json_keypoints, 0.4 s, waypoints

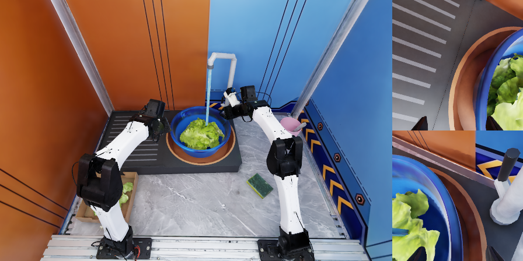R 601 -115 161, 54 51 -67, 55 -82 -18, 55. L 459 204 180, 58 -1 -81, 34 -91 26, 54. Camera -121 31 860, 65 1 -76, 1 -100 0
{"right": {"points": [535.8, -175.5, 241.8, 580.1, -83.9, 168.0, 621.2, -145.3, 154.6]}, "left": {"points": [389.7, 205.5, 278.1, 471.8, 170.7, 189.8, 446.8, 237.2, 170.9]}}

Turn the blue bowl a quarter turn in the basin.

{"right": {"points": [546.7, -160.2, 212.1, 587.2, -70.7, 134.9, 625.8, -126.6, 121.5]}, "left": {"points": [389.1, 203.8, 287.7, 470.6, 166.1, 199.9, 447.6, 233.6, 180.7]}}
